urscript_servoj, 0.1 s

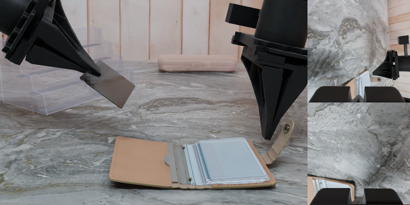R joints 19 99 61 -50 -11 18, 231 -178 30, -3 20 -98, 3 -98 -20, 0. L joints -29 93 45 6 35 -47, 261 19 88, 25 -80 -54, -10 -58 81, 0. Camera -190 -52 187, 96 0 -29, 0 -100 0
servoj([0.3335, 1.7317, 1.0721, -0.8719, -0.1957, 0.3057]) # right
rq_move(255) # right
servoj([-0.4997, 1.6176, 0.7920, 0.0979, 0.6193, -0.8286]) # left
rq_move(255) # left

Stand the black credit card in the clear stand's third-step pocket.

servoj([0.3347, 1.7508, 1.0875, -0.8612, -0.1927, 0.3064]) # right
servoj([-0.4897, 1.6630, 1.0330, -0.3505, 0.5081, -0.5376]) # left
